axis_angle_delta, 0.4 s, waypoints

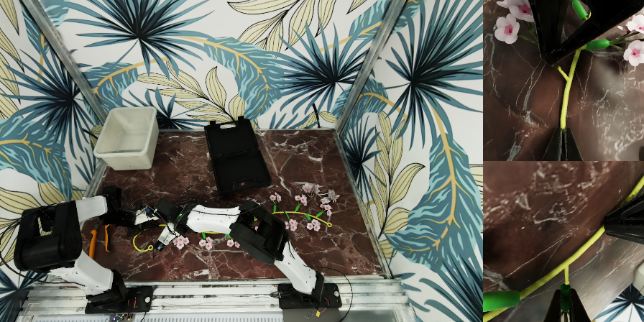R 261 157 29, 41 33 -85, 43 75 50, 9. L 246 240 14, 9 -66 -75, -99 -10 -2, 5. Camera -99 -74 880, 60 -2 -80, -2 -100 1

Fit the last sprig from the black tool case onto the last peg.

right position: -0.8 0.7 0.0; rotation: 0.38 0.78 0.49 3.3; gripper: 0.2
left position: -1.1 0.4 -0.9; rotation: 0.58 0.82 0.00 3.4; gripper: 0.0
